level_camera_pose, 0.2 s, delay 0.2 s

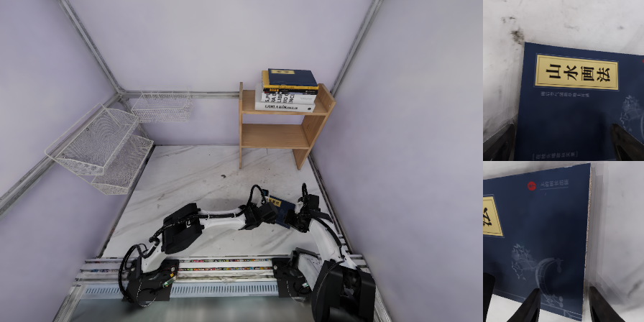R 244 774 249, -19 94 29, 88 29 -37, 46. L 131 772 305, 39 75 53, 91 -20 -37, 90. Camera 795, 1 77 63, 100 -1 0
R561694312481594529588529463046 L533693326539575553591480463090

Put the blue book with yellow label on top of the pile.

R561692314481593532588531464046 L535691327541572556590478463090
